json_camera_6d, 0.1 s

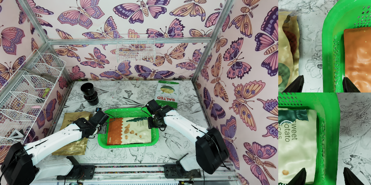R 104 209 838, -3 44 90, 100 -6 6, 59. L -256 219 832, -12 19 98, 99 8 10, 59. Camera 888, -1 -63 -77
{"right": {"position": [0.104, 0.209, 0.838], "rotation": [-0.078, -0.898, 0.433, 0.996, -0.055, 0.065], "gripper": 0.059}, "left": {"position": [-0.256, 0.219, 0.832], "rotation": [0.062, -0.979, 0.195, 0.991, 0.083, 0.101], "gripper": 0.059}}

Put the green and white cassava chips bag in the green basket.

{"right": {"position": [0.128, 0.146, 0.829], "rotation": [-0.082, -0.939, 0.333, 0.996, -0.069, 0.051], "gripper": 0.060}, "left": {"position": [-0.268, 0.155, 0.802], "rotation": [0.011, -0.999, 0.049, 0.995, 0.015, 0.098], "gripper": 0.060}}
